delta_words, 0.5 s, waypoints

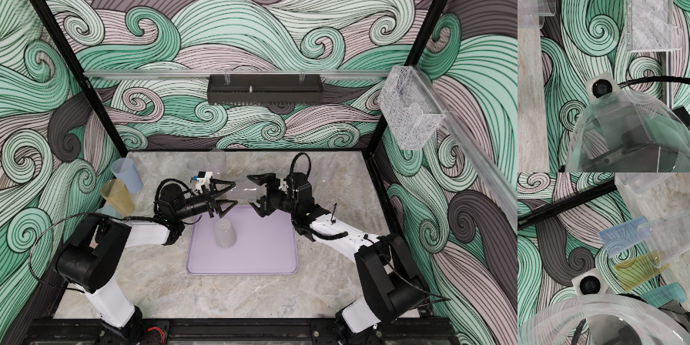R -28 664 495, -81 24 54, 0 91 -42, 82. L -86 675 485, 93 -1 36, 1 -100 -4, 96. Camera 877, 0 76 65, 100 1 0

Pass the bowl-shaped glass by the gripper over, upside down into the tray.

R right 0 tipaway 0 close 15 L right 5 up 12 away 2 tipaway 3 tipright 1 open 1
